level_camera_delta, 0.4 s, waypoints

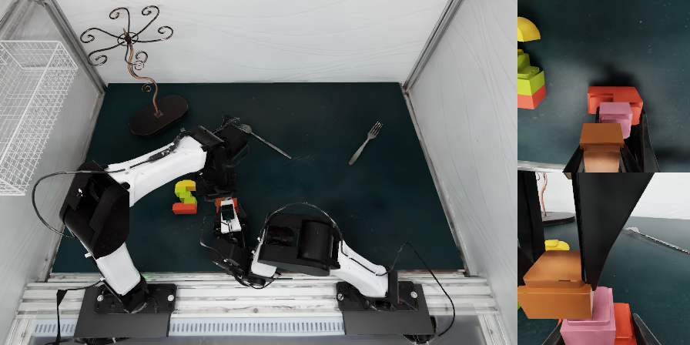R -94 824 357, -15 14 98, 99 -1 16, 47. L -116 767 365, 0 100 -1, 99 0 16, 28. Camera 861, -1 87 50, 100 1 0

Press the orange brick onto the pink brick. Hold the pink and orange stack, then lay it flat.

R500500500500500500495 L498504501500499499472
